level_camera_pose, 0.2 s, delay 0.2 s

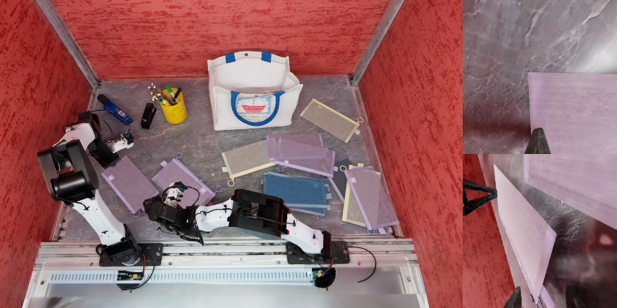R -293 952 299, -73 52 44, 45 85 -27, 38. L -459 965 468, -1 100 0, 69 1 -72, 0. Camera 982, -1 88 47, 100 1 0
R427738325427552544545585473038 L385741367499600500569501428000

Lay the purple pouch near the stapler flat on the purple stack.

R426740326427552544544586473039 L385743367499600500569501428000
